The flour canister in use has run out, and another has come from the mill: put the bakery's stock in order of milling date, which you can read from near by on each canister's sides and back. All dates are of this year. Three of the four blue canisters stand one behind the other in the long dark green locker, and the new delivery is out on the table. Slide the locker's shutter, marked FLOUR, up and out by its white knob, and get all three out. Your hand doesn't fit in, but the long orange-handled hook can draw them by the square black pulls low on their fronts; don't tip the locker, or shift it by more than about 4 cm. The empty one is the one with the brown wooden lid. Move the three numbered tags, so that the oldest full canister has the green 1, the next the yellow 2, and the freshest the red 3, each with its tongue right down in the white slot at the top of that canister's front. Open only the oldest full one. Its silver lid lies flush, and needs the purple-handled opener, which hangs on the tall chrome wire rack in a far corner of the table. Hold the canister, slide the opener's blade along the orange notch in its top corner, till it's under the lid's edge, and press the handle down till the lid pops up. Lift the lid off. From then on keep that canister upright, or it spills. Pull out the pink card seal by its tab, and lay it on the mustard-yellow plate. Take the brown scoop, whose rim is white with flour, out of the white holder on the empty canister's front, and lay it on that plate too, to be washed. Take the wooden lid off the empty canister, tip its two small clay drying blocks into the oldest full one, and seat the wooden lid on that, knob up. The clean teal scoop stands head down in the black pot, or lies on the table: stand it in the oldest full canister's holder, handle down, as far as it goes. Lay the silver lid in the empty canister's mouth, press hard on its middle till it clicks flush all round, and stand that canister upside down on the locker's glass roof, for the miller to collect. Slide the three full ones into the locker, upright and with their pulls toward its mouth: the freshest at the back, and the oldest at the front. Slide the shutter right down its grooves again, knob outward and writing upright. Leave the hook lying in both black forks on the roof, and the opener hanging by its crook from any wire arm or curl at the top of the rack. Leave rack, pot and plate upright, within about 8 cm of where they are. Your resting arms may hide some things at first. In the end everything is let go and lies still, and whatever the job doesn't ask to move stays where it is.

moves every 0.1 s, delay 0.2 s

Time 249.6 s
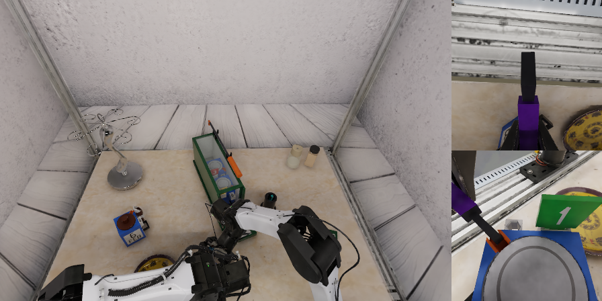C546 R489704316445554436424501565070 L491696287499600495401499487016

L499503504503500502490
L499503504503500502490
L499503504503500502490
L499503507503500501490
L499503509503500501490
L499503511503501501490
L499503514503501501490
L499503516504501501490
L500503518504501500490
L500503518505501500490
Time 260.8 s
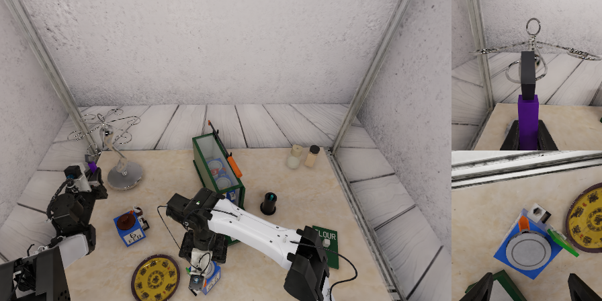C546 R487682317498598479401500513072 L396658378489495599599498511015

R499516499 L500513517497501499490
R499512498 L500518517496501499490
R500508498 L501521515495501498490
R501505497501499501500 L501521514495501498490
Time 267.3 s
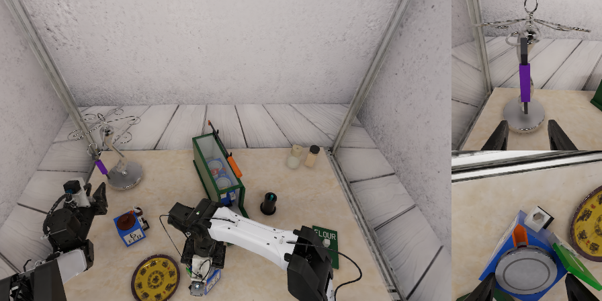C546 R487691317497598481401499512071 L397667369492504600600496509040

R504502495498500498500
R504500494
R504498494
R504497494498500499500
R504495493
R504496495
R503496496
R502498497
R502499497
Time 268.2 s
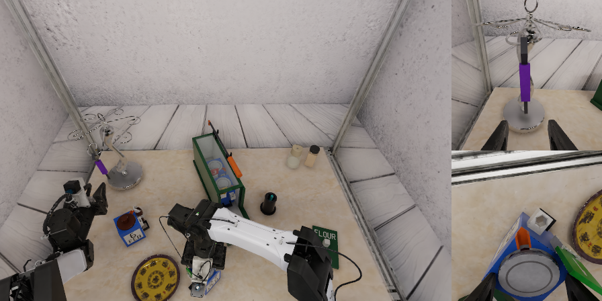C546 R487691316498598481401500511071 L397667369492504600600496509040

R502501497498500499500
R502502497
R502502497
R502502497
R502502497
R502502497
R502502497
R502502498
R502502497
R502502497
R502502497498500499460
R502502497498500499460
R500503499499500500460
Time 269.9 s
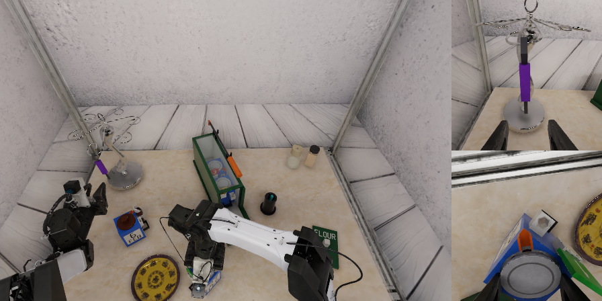C546 R488691315499598480401501511059 L397667369492504600600496509040

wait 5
R500500498497500500490 L505504497495503501494
R501499497494500499490 L510509494490507503494
R502497495492499499490 L525523482476518506500
R503495493490499499490 L538536471464529508500
R503493494493499500490 L548539457455537510500
R503491496495499499490 L555540445449543511500
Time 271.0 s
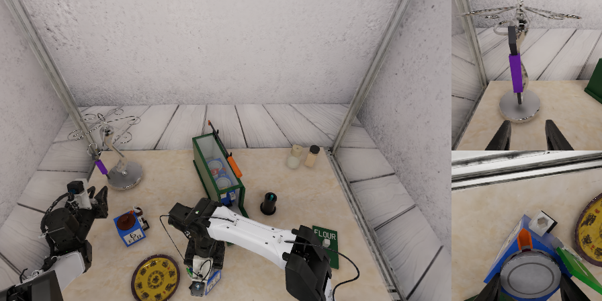C546 R488691316499597476401502512059 L402670365502519598600501498035

R503487497497499499490 L555538435446544513500
R503484497 L554534427443546515500
R506477496498499499490 L548526437449542515500
R509471495498499498490 L543522448455538515500
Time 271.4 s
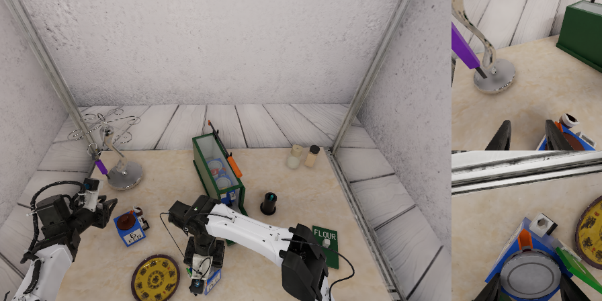C546 R488691315501596472401504512059 L412674356524554581594506468035

R504470499501499501490 L531524471470525511500
R498474504503499503490 L517526492486512506500
R497481505504499504490 L507521502495503502500
R498486505503499503490 L503515510500500500500
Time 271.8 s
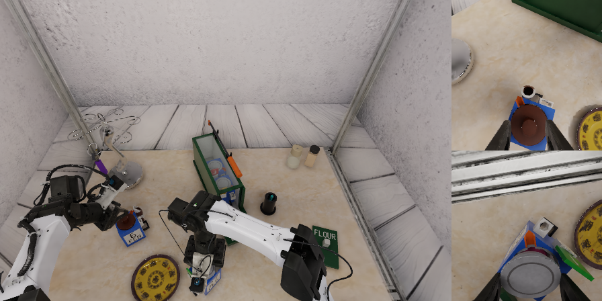C546 R489685314502595469401506512059 L422678350536577552580503441035

R499489504503499502490 L502509509
R499489504503499502490 L502506506
R499489505504499503490 L502505503
R499489505504499503490 L503505501497499498500
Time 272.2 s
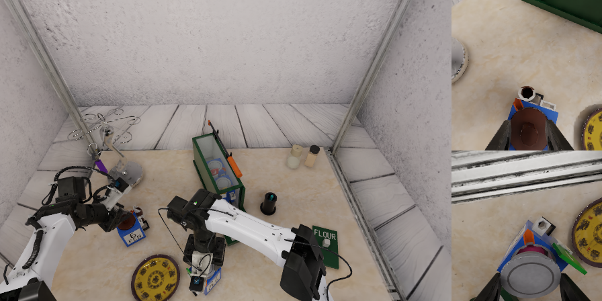C546 R488684314502595469401506512059 L422680353535577554580506441035

R499490505503499503490 L503506500496499498500
R499490504503499503490 L503505499497499498500
R501492503503499502490 L501503499
R502495502
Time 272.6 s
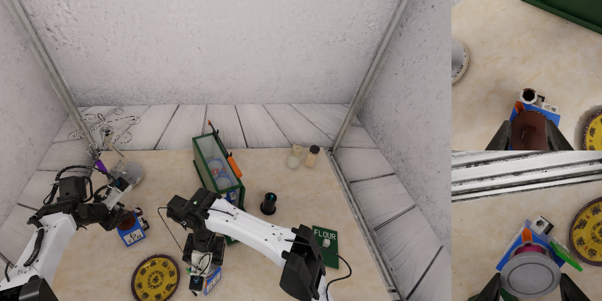C546 R487683314500596470401503512059 L423681353535577553581504441035

R502495502
R502496501
R502496501
R501498500
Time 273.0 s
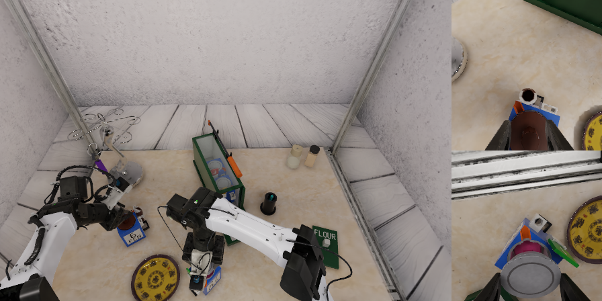C546 R488682315500596472401503511059 L423681353535577553581503441035

hold
R500502500
R500503500
R500503500
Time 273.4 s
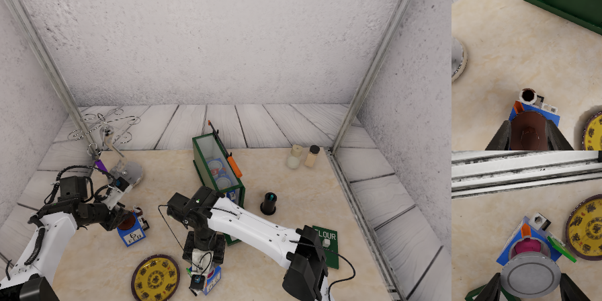C546 R488681315499596473401502511059 L423682353535577553581503441035

R500502500
R500502500
R500502500
R500502500
R500502500
R500502500
R500502499
R500502500
R500502500
R496502506502504502490 L502502502
R492502512505508505490 L504505505
R482501530510519510490 L505508509501501501500
R473496548515530515490 L506509513
R471492565517545512490 L505507511
R474491574516555506490 L502504508
R476508571511555500490 L501502506
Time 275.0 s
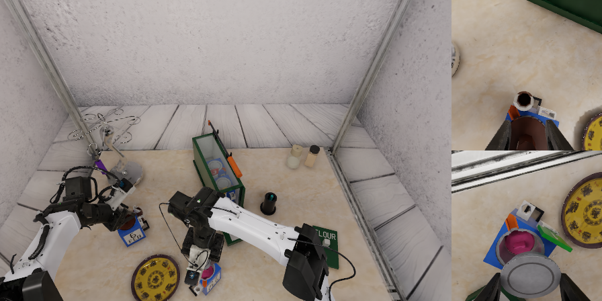C546 R485684324489598481405496532059 L425685354537578551580501440035

R477533566506551495490 L500501505502499501500
R484559548500537492490 L500503508
R486567536498525491490 L501505511502498502500
R489556524499515495490 L503508514502498502500
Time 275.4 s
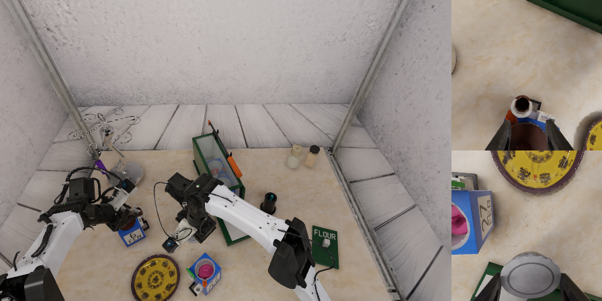C546 R478690343486599495430494571059 L426686355537577551580501440035

R487541520502510499490 L504509514503498502500
R489527515503506503490 L502509516503498502500
R488522515505503505490 L501508517504498502500
R491521512504502504490 L502508513502498502500
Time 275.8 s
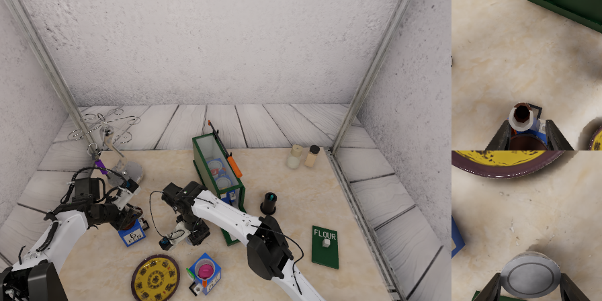C546 R477706347494600493438501578059 L428690357537577551580501440035

R492516510503501504490 L503509508501499501500
R493508509503501503490 L502505506
R495506508502501502490 L500502505
R496504507502501502490 L499501504
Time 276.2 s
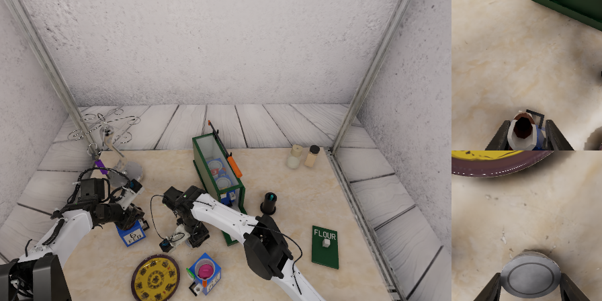C546 R476712347493600494438501579059 L429692359538577551580501439035

R496504507502501502490 L499501504
R496505506501501502515 L499501504
R497505506501501502515 L499501504
R497505506501501502514 L499501503
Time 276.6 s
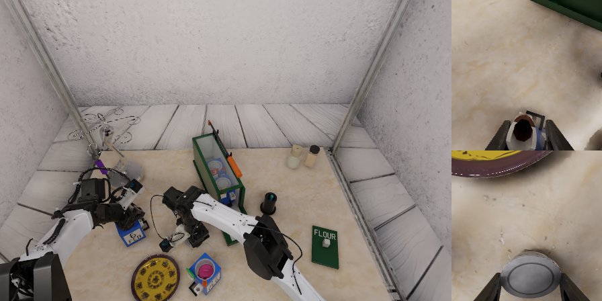C546 R476712347493600494438501579059 L429692359538577551580501440035

R497505505 L498500502
R497504504
R497504503
R497504502
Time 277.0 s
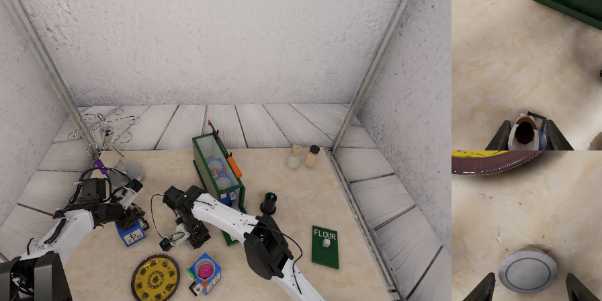C546 R476712348493600494438500579073 L429693360536577552580502440035

R498504502
R499504501
R500504500
R500503500
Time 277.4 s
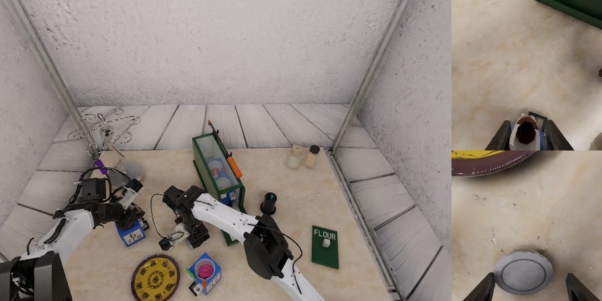C546 R475712349491600495438499579073 L429693360536577552580503440035

R500503500
R500503500
R500503500
R500503500
R500503500
R500503500
R501495499 L500500500500500500466
R503487498500500499500 L500500500500500500466
R511467492497499496500 L500500499499500500478
R520447486494499492500 L500500500499500500477
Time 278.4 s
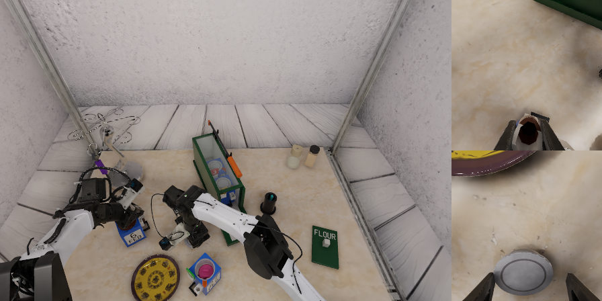C546 R475712349491599495439499579073 L429693360536577552580503440024

R511423492502501502500 L500500499499500500478
R503410497510502512500
R511428480506521508500
R512437469503541505500
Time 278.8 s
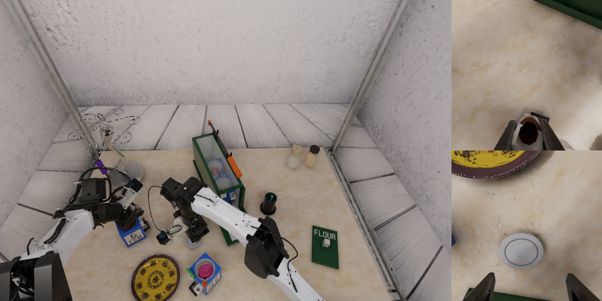C546 R476700349491599495439498579073 L429693360536577552580503440024

R518453456499555499500
R521469444495561493500
R520478441494561495500
R516477445498561499500
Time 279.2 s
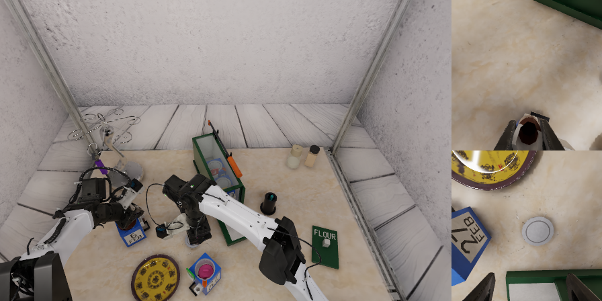C546 R482690338491600497476501597073 L429692360536577552580503440024

R514473454503559503460
R508469462507556506460
R505470472507535506460
R506474479505514505481
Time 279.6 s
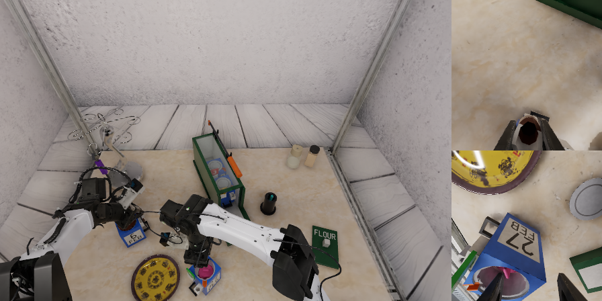C546 R490690320498600494531506595034 L428692360536578552580502440024

R504478489504503504490
R503479494504500504500
R501478497505500505500
R501477497505500505500
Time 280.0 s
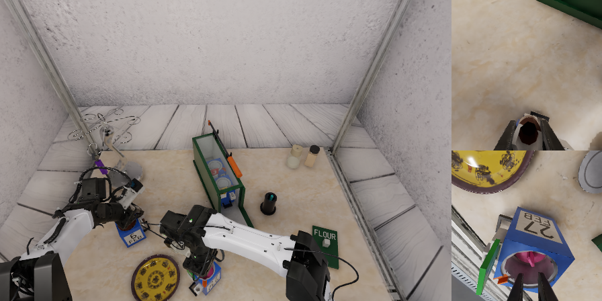C546 R491689315498600495542505591016 L429692360536578552580502440024

R501477497505500505500
R500476497505499505500
R501478498504499505500
R501485499503500503500
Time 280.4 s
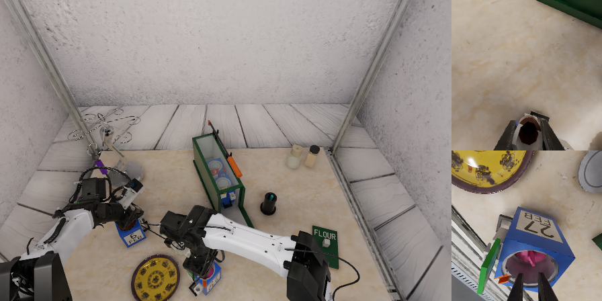C546 R491687314496600497542505590016 L429692360536578552580502440024

R502493501
hold
R501502500
R501502500
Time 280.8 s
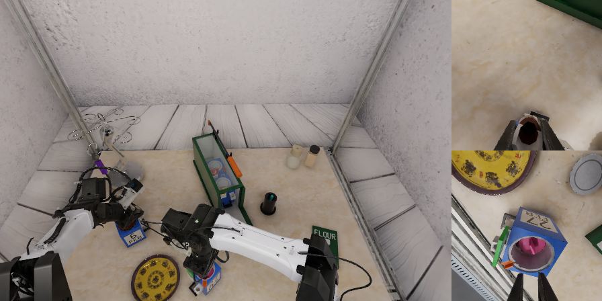C546 R491683314492600500542504591016 L429692360536578552580502440024

R501502499
R501502499
R500502500
hold
hold
